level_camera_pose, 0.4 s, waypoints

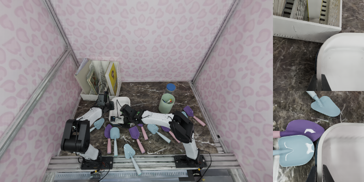R -122 812 356, -64 77 9, -4 -15 99, 7. L -208 809 516, 11 76 64, 98 -18 4, 7. Camera 894, 1 77 64, 100 -1 0
R470703339436577509496485599007 L448702379511576564598482504007

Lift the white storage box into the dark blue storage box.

R470706338437577507494486599000 L448706378510578561599484505000
